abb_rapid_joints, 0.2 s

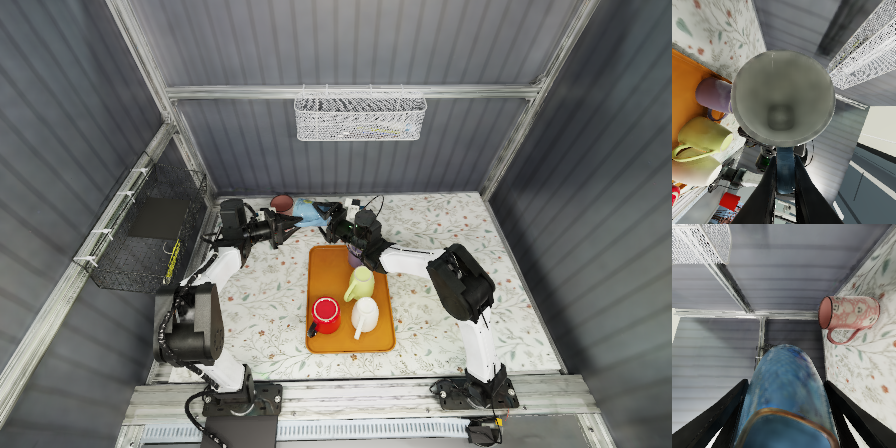R joints 38 122 79 42 -13 89, 461 108 227, 63 78 -2, -1 -2 -100, 75. L joints 2 93 59 11 65 -89, 410 163 252, 40 -90 -17, 37 -1 93, 14. Camera -124 61 901, 63 -1 -78, -2 -100 -1
T_ROB_R: MoveAbsJ [38.3,122.2,79.0,42.4,-12.5,88.9], vmax, fine, tool0;
T_ROB_R: g_MoveTo 74.5;
T_ROB_L: MoveAbsJ [1.5,93.1,59.5,11.3,65.3,-88.7], vmax, fine, tool0;
T_ROB_L: g_MoveTo 13.8;

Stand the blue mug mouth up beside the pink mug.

T_ROB_R: g_MoveTo 38.7;
T_ROB_L: g_MoveTo 0.0;
